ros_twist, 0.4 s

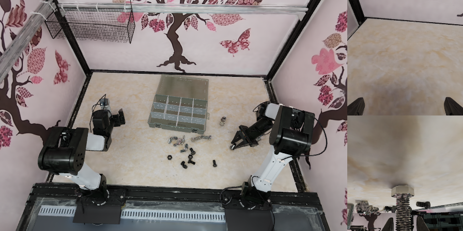R 245 -290 47, -22 58 -79, -94 -34 1, 23. L 387 321 93, 91 10 -39, 12 -99 1, 88. Camera -161 0 897, 55 1 -83, 3 -100 0

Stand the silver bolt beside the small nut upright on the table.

right_twist: {linear: {x: -0.016, y: 0.001, z: 0.086}, angular: {x: -0.02, y: 0.01, z: 0.11}}
right_gripper: {position: 0.038}
left_twist: {linear: {x: 0.000, y: 0.000, z: 0.000}, angular: {x: 0.00, y: 0.00, z: 0.00}}
left_gripper: {position: 0.088}
